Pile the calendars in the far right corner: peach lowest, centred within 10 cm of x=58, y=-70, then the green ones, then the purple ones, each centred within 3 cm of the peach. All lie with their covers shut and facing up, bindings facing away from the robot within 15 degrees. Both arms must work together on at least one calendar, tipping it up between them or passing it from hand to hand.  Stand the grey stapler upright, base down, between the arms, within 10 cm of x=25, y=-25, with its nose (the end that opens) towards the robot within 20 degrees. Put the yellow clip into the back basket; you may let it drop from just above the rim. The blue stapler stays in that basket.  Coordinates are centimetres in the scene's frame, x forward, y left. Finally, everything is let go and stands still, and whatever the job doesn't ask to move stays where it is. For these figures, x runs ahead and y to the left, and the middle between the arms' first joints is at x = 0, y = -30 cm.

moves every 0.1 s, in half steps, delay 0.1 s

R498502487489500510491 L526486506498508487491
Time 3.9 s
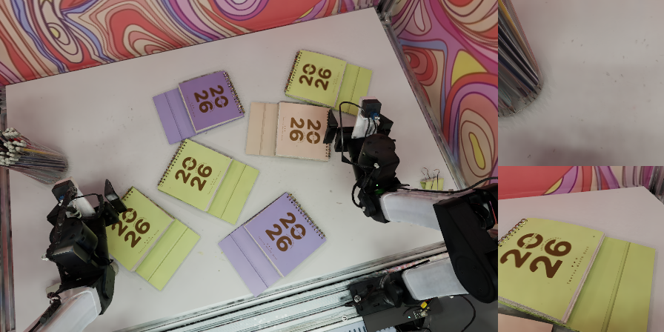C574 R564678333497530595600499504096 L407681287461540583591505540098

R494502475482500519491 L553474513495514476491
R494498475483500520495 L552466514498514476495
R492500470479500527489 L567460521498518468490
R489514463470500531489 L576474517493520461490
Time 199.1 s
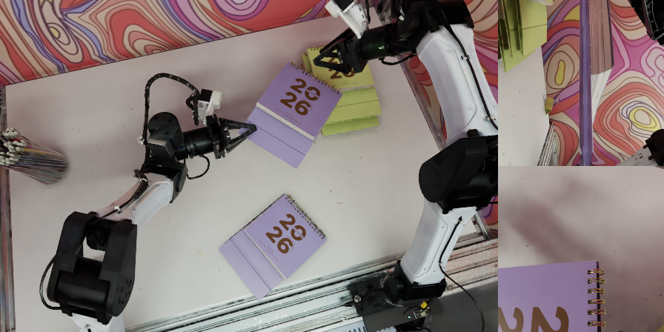C574 R541647351422561517548540578036 L505663317596504528504400500006

R518512462478498499505 L522484518502490497496
R510532439473496495505 L546476536502478492496
R507536432474498496500 L551472544505474491496
R506506427486498496505 L565468555506468490496
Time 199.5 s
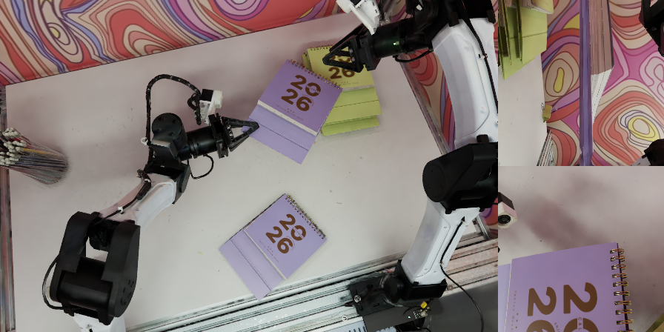C574 R543644346422562513548545575040 L508663319594504533503400502005

R506488422494498494505 L564468565506464490496
R505488436 L550468564507464492496
R505496436497500494506 L550470569507460492496
R507508432494502494506 L552474570504456493496
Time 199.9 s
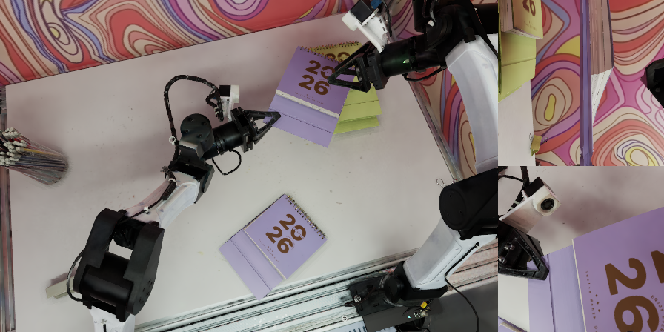C574 R544640333423562510548548573046 L519661325589501545501400502005

R507516441492502493500 L546480564504460493496
R504516470497502494500 L551486563501460494496
R502518497499500495500 L555488565499456495496
R502526508497500494500 L542488559499460495496
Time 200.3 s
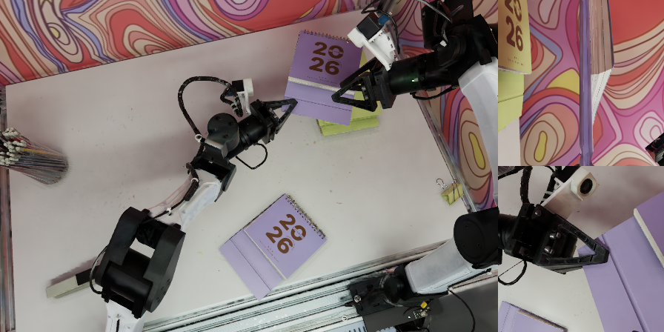C574 R545638324423563510549549573050 L528659332581499559498400501005

R502530508494500494500 L547486555499458495496
R502530508494500494500 L551488555496456495496
R502530508494500494500 L540488551498462496496
R502528508494500494500 L546504536492464498496
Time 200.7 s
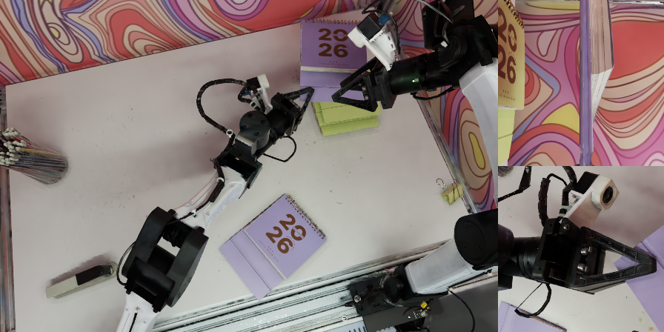C574 R545638324423563511549548573050 L538659339569499573497400502005

R500526507493500496500 L545516526487466499496
R499522506495500497500 L546522525486466501496
R499512502 L541524513485474503496
R500502500 L530522504486480504496
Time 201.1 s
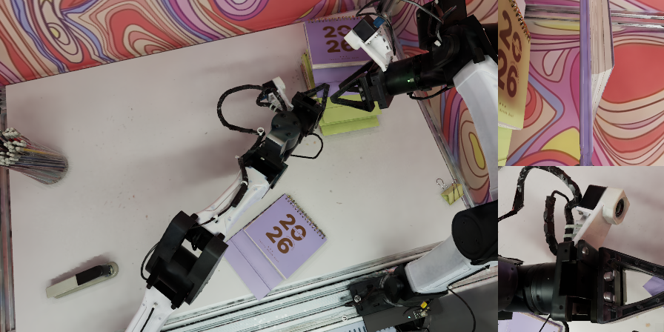C574 R545641325424565509550549571050 L547662342558504581497400507005

L518516501489484503496
L512508503493488500496
L511502504496490500496
L514498504497492498496
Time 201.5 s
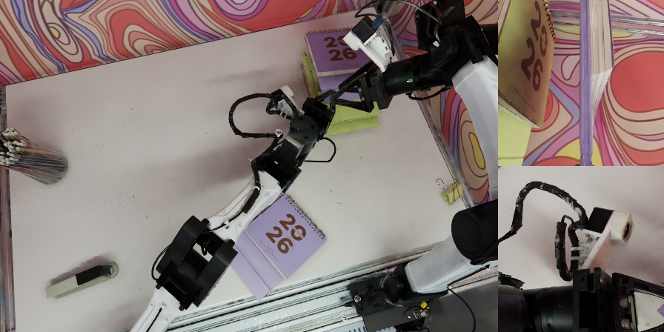C574 R545642325425565509550549571050 L550667341553512584499401514005

L518496501497494498496
L520494498498494496496
L521496496499494497496
L514494499
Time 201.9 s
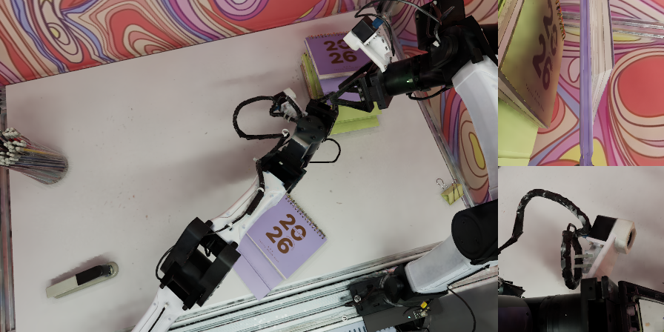C574 R545642325425565509550549571050 L552668341551515585499402518005

L511490502
L504486505
L503482506
L503480506505498496496
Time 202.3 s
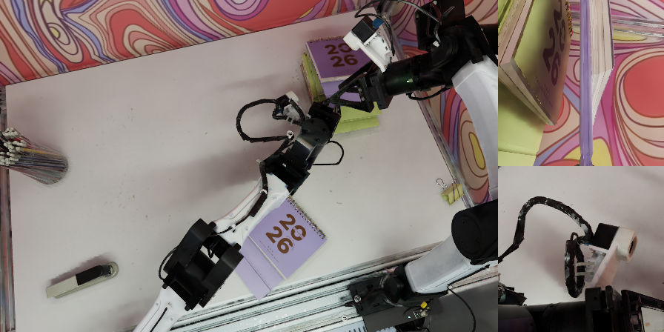C574 R545642325425565509550549571050 L553670340550516585500402519005

L504480505505498496496
L502482504
L502488501
L503496499
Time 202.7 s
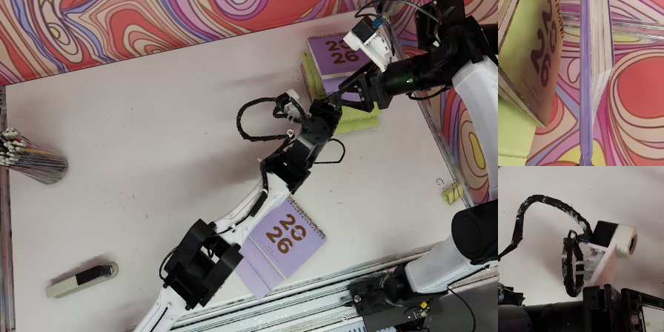C574 R545642325425565509550549571050 L553668341550514586499402517005

hold
hold
hold
L503496499
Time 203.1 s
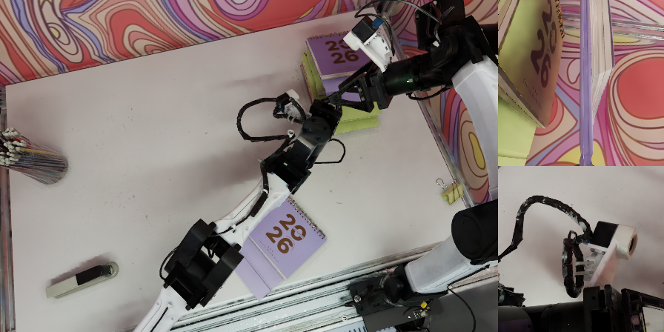C574 R545642325425565509550549571050 L553668341549515586499402518005

L500494500
L500494500
L500496500
L500496500
L500496500
L505514499503498499496
L508532498504498500496
L508544498
L506552497
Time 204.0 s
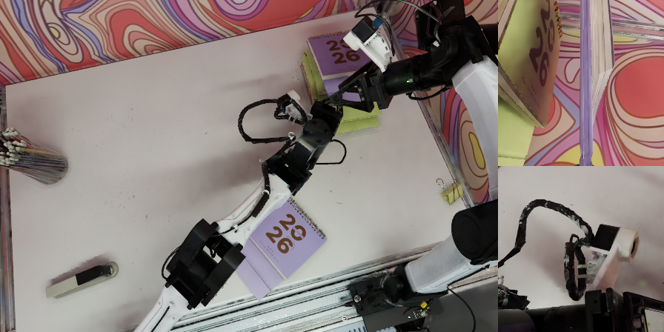C574 R545642325425565509550549571050 L554669340549513586497401516005

L501534498
L497512501
L496492502503498502516
L496488502501498503516
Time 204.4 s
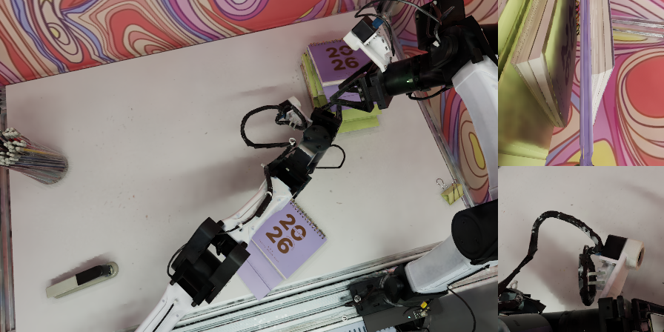C574 R545642325425565509550549571050 L555674340549512586497401516007

L496496500497498505514
L496508495489500510500
L497516494485500514500
L495520493481500517500
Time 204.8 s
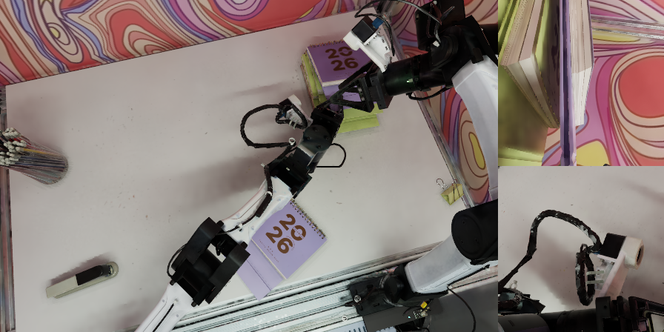C574 R545642325425565509550549571050 L555673340549511587496401514022

L492514470482500515505
L488502449487500511505
L486494429489500507506
L487474423495500504500
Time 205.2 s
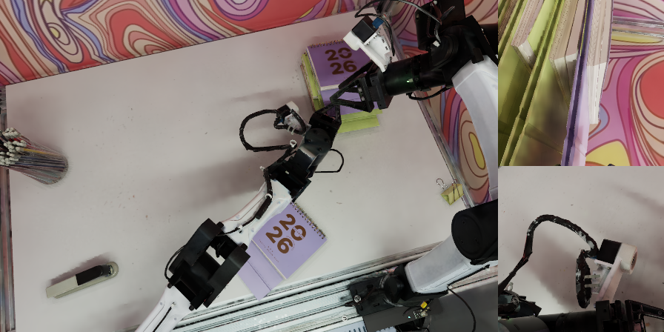C574 R545642325425565509550549571050 L554678336548519586502402521027

L487458427
L480460431
L477466433
L473474431494496503500
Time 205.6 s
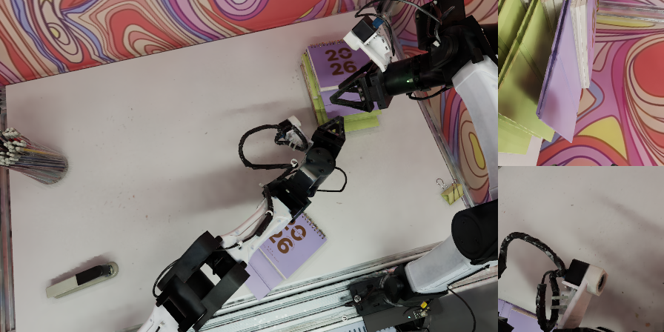C574 R545642325424565509550549571050 L554672324550518585501402520030

L474484427493496505500
L472490421493496505500
L452496432495512509511
L432502446496528511511
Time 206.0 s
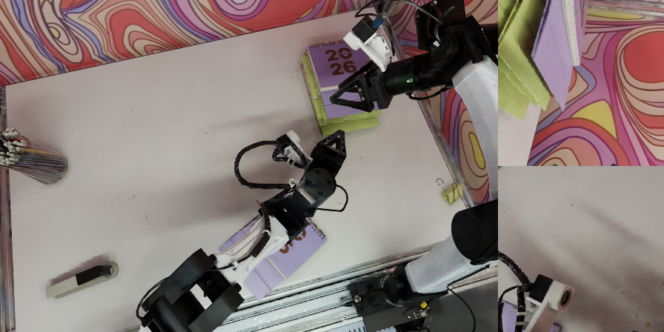C574 R545642325424565509550549571050 L552668313550517585500402519032

R498516476498502496500 L426504461496536511512
R499534451495504493500 L424500476498538511507
R500546433493504489500 L436502474499538509500
R500552433495504485500 L449510461498542511507
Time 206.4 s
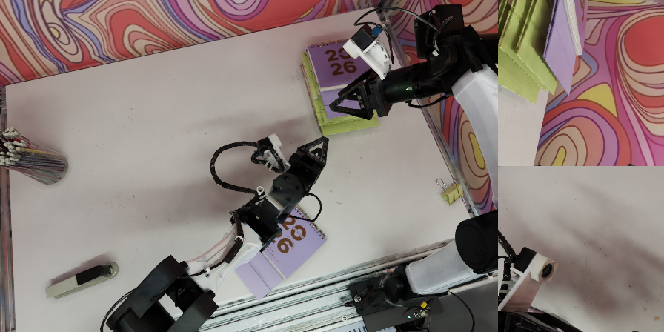C574 R545644319425565507551551569050 L541666309560517578504402518046

R503558439496506484500 L451514453498546511507
R505564445497508482500 L450516455497544512500
R506566443497508482500 L445514456498544511506
R505566445498508480500 L444512453498544511506
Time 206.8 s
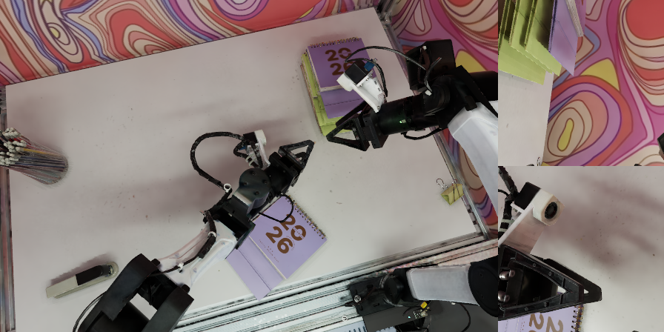C574 R544650306428569505554552566050 L533666306572517567509402515054

R506564446497508482500 L446514450498544511500
R506564446497510482500 L444516446498544508500
R507566444497510482500 L443518443498546508500
R509566445498510483500 L443520443498544508500
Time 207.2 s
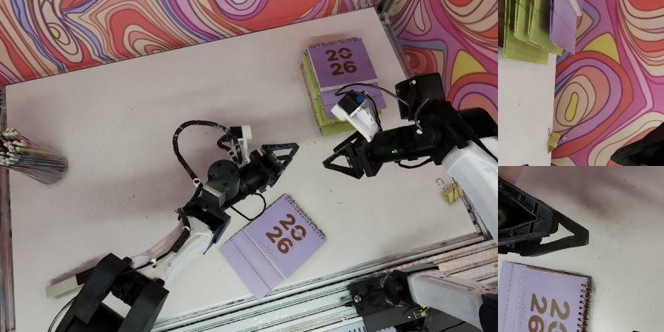C574 R544658295432573504558550564050 L524665303582516554512401510059

R509566445498510483500 L441518442498544508500
R510568448498510483500 L441518438496544507500
R508564451498510483500 L444522437494544506500
R507550472499510486500 L457526442490534506500
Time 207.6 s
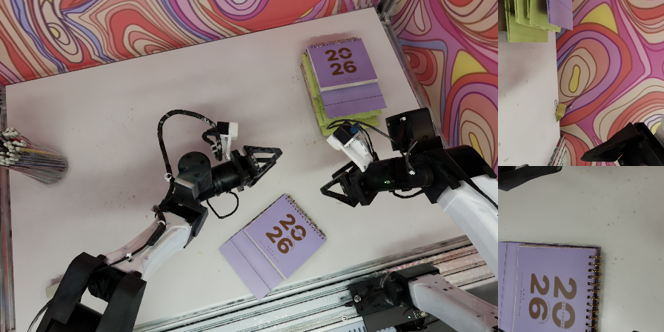C574 R544666283436577504562549561050 L516664301590514541514401502059

R507544481501508487500 L464530442488532505500
R506544485500508488500 L468530444487528506500
R508546479500506488500 L465526449488526505500
R508542482500506488500 L466524455486522504500
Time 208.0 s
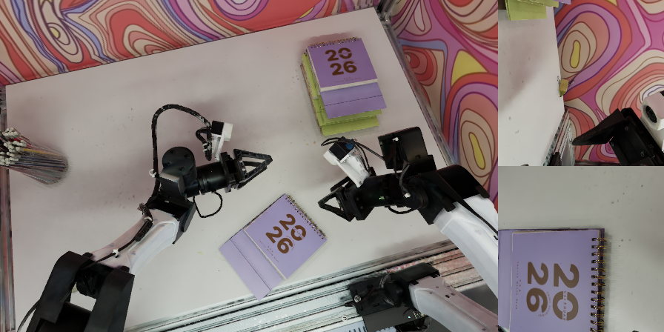C574 R544670277439579504565548559050 L511664297595513529514401498059

R509536489502506489500 L470522457486518504500
R509534493502506489500 L474522457484516504500
R509532493501506491500 L475522460484516504500
R508532491501504491500 L474522461484514504500
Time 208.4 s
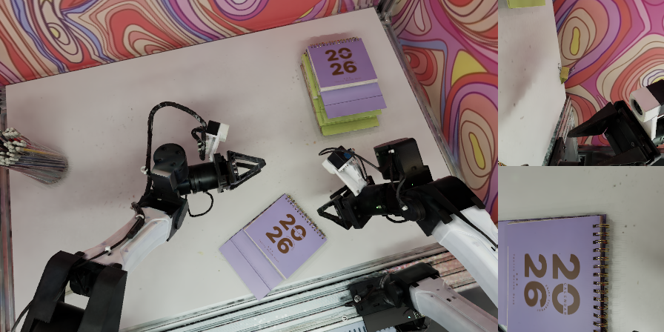C574 R544673274440580504567547558050 L508664295596512523514401495059

R508532491501504491500 L473522463484514504500
R507530492502504489500 L476518465485512503500
R508526498502504489500 L482516468485510503500
R510524503502504492500 L485514470485508503500
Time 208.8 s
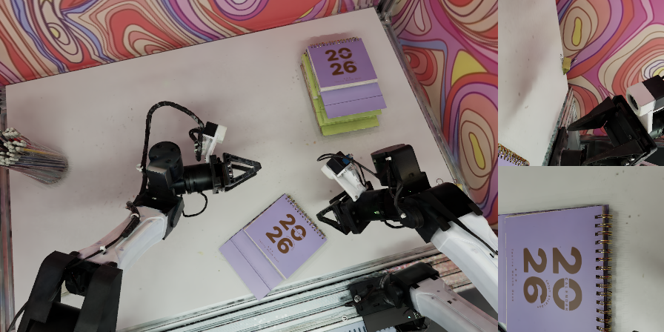C574 R544674272441581504568547557050 L506665294597513519514401495059

R510522506502504492500 L487514471485506503500
R509522505502502492500 L487514474485504503500
R509522505502502492500 L487514474485504503500
R509522505502502492500 L488516477485504503500
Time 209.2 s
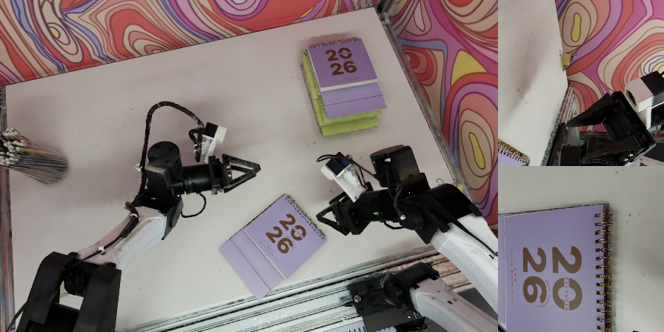C574 R544675272441581504568546557050 L506665293598513518514401495059

R509518505501502494500 L492516482485502503500
R505512503 L497516489487502502500
R502506504 L500512493492500502500
R502504501 L501506498
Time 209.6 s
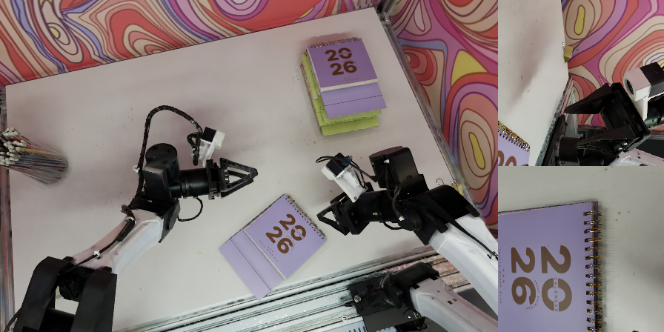C574 R545677273443582506570544557050 L504666290598514516515401500059

hold
hold
hold
hold
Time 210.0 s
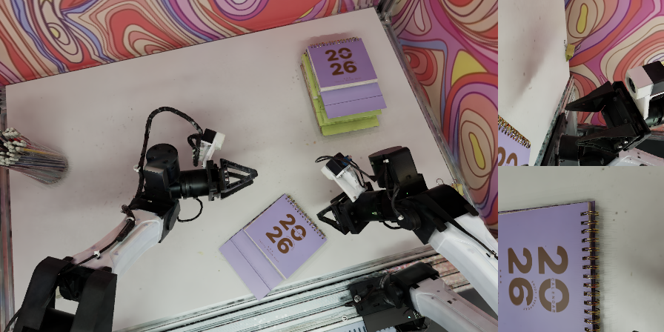C574 R545677273444583506570544557050 L504667290598515515515401501059

R484520500
R468540502500496500500
R455554506500494500500
R453550517503496502500
R464528523507498504500
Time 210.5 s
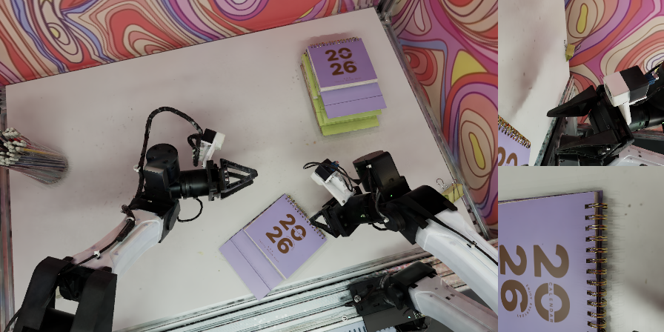C574 R541685271445584500569545558050 L504667290598515515515401501059

R474524524509502505500
R481522521509502505500
R485530514507502504500
R487524511
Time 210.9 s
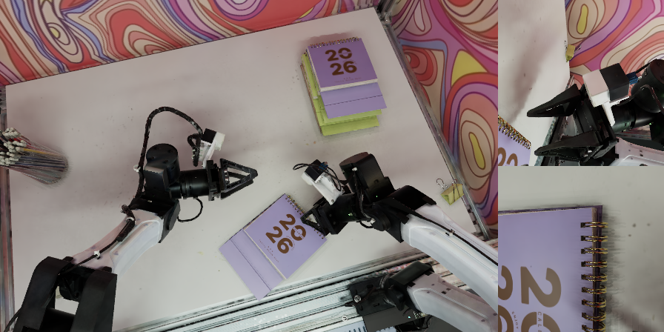C574 R538690273445583501568544558050 L504667290598515516515401501059

R489518510505500503500
R489512510505500503500
R490512508
R493514505
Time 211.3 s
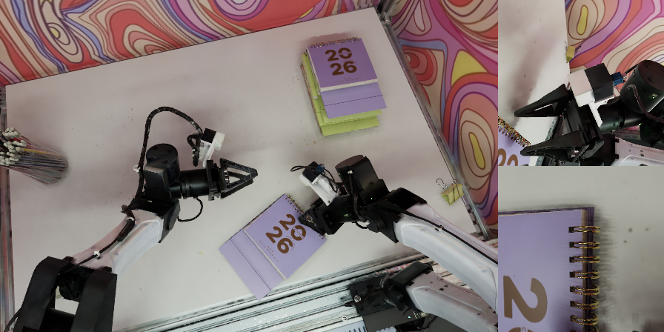C574 R537694273444583502568544558050 L504667290598515516515401501059

R494514506
R496518502
R499518497
R502518492
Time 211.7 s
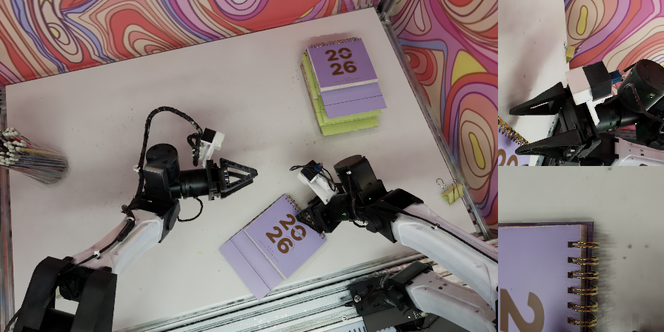C574 R535695275442581504567544560050 L504667290598515516515401501059

R506518490496500495500
R507518488494500494500
R507518488495502493500
R508518486495502493500
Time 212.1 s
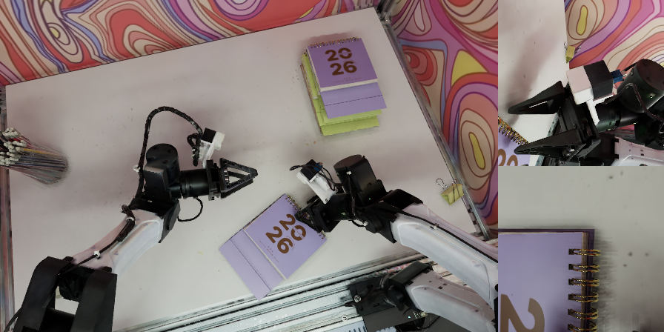C574 R535695275441581505566544560050 L504667290598515516515401501059

R508518486494500494500
R510518487494500494500
R511518485492500493500
R511518485492500493500
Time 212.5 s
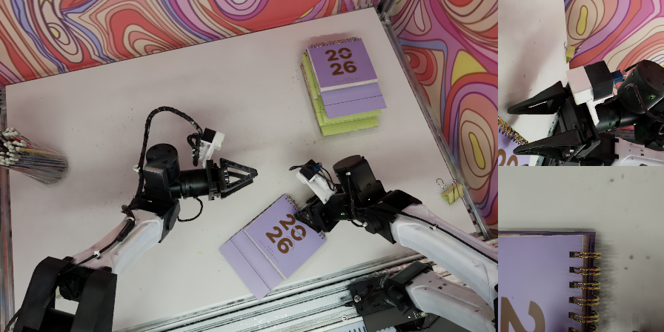C574 R534695275441581506566544561050 L504667290598515516515401501059

R511518485492500493500
R511518485492500493500
R511518485492500493500
R507518481492500493494
R500518477492500493494
R496518472492500493490
R500500500500500500493
R500500500
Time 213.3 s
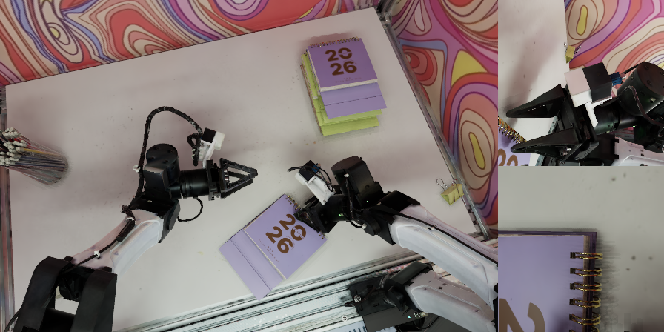C574 R534695275442581506566543561040 L504667290598515516515401501059

R503498502
R502498501
R499500497495500497500
R496500495490502494500
R492502493491502495500
R492504490493502496500
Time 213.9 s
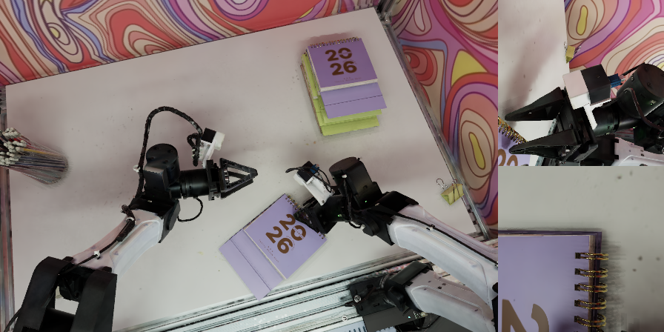C574 R533695275442582505567543561038 L504667290598515516515401501059

R491506488495502497492
R494508487495502497492
R494508490495502497490
R494508490497500498493
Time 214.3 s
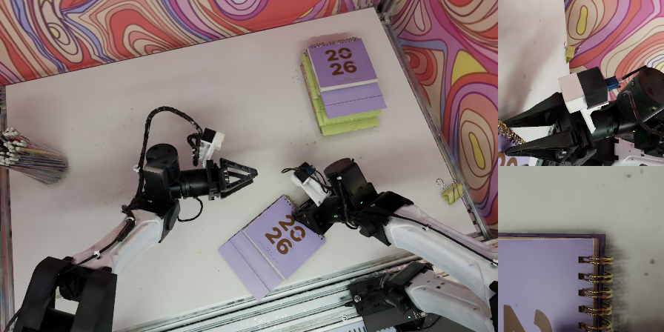C574 R532696274444582505568543560029 L504667290598515516515401501059

R497510489496500500490
R499512490496500500493
R499510490496500500488
R502510489497498498490
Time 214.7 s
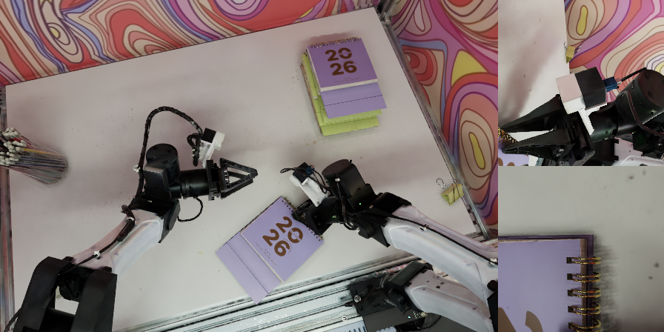C574 R531696274443582505568544559020 L504667290598515516515401501059

R503510490498498496491
R506510490499496495492
R506510490499496495492
R505510491499496495490
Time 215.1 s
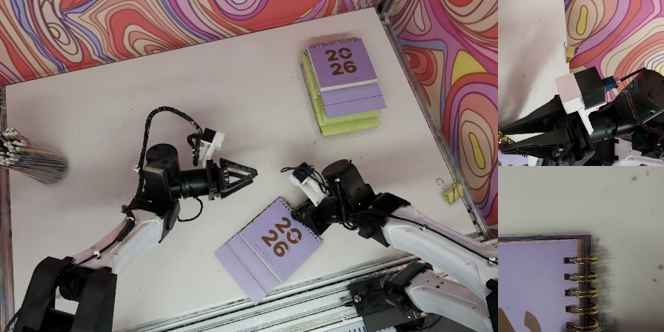C574 R531696274442581505568545558018 L504667290598515516515401501059

R507508492
R509506493
R512500495
R513492498
R512482500
R510474499
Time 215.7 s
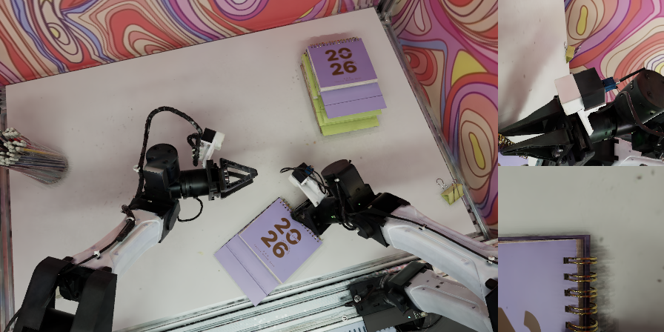C574 R530696273442582504568545558017 L504667290598515516515401501059

R508444502
R505416507504498500485
R498412515508498502490
R492396518507500509490
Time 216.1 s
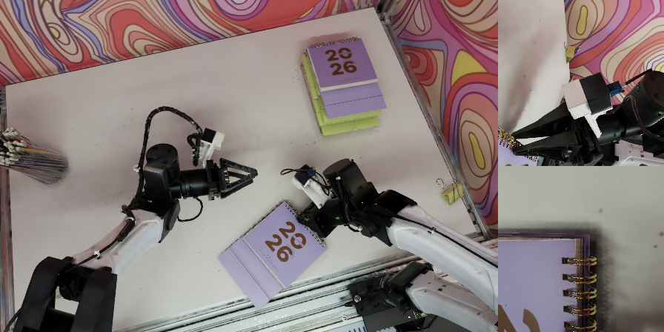C574 R534693271448585501570542558015 L504667290598515516515401501059

R485384517505502512490
R484370516505502515490
R499382537507498520490 L485506505506504497500
R520404556505494524490 L469514510515508495500
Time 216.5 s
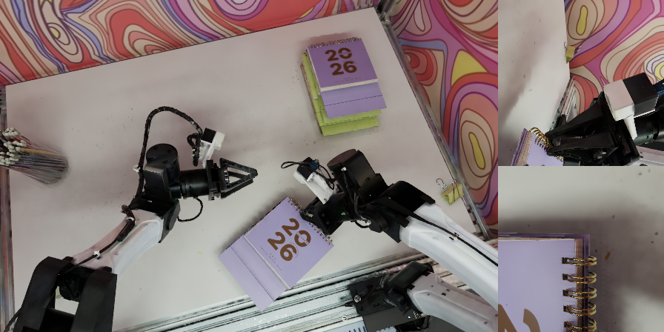C574 R534681272449586501570540559015 L504667290598515516515401501059

R527430557501492522490 L465518512518512492500
R527438557501484526490 L473522510515510495500
R521436559503478530490 L488520505509508496500
R514434555506478534490 L499508502506508497500
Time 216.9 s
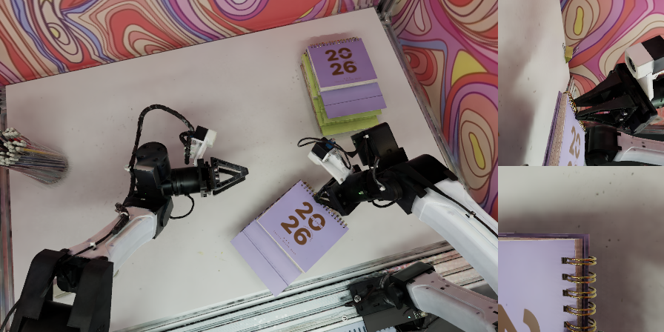C574 R542676281449586499569542559015 L500668292598512515513401495059

R516434563510478534490 L501508503505506499500
R515436565510478534490 L500510504
R516440560509482533490 L500512504
R514444566511484529490 L498512503
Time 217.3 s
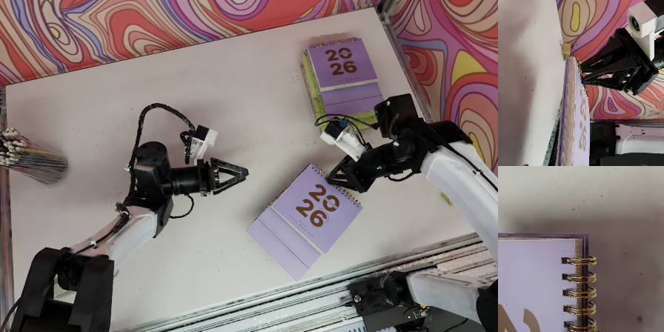C574 R548674292444583494561546565015 L500667292599511513512401492059

R512446570511486529490 L498510503
R509448568512488528490 L496506502
R507454576513496526490
R500456572512500523490
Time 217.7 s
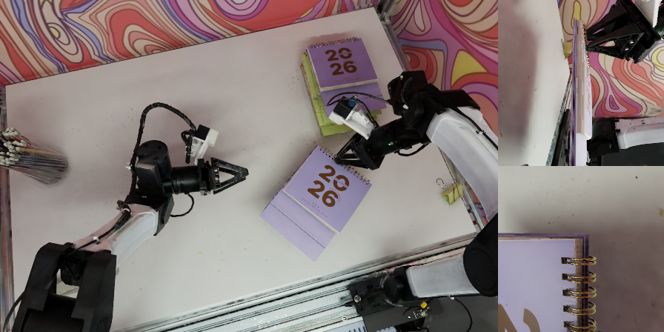C574 R553673302441580492553546571015 L500669292599510512511401491059

R496456574510504522490
R494456554508506521490
R489456547509510519490
R486456543508514518490
